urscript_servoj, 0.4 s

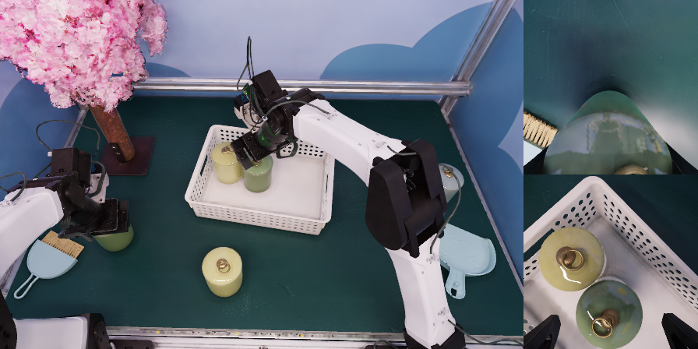R joints 36 124 113 -48 -1 -2, 437 14 127, 38 29 -88, 61 -79 0, 93. L joints 9 75 43 -40 0 0, 258 344 68, 30 5 -95, 15 -99 0, 79. Camera -104 -6 751, 60 1 -80, 2 -100 0
servoj([0.6283, 2.1640, 1.9651, -0.8426, -0.0125, -0.0371]) # right
rq_move(2) # right
servoj([0.1497, 1.3084, 0.7463, -0.7014, -0.0081, -0.0068]) # left
rq_move(39) # left

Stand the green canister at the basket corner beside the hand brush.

rq_move(1) # right
servoj([0.1486, 1.3002, 0.7561, -0.7012, -0.0082, -0.0091]) # left
rq_move(150) # left
